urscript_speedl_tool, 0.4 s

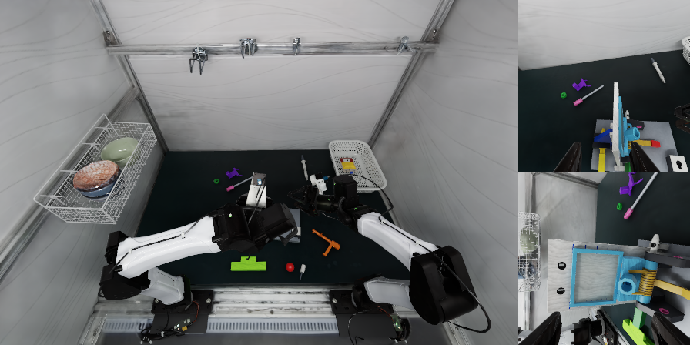R 127 664 428, -87 33 36, 38 92 5, 74. L -15 537 356, 1 43 90, 99 12 -7, 42. Camera 862, -1 76 65, 100 1 0

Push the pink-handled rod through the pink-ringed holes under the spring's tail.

speedl(in_tool([0.000, 0.000, 0.000, 0.00, 0.00, 0.00]), a=5) # right
rq_move(55) # right
speedl(in_tool([-0.010, -0.108, 0.104, -0.29, -0.98, 0.42]), a=5) # left
rq_move(141) # left
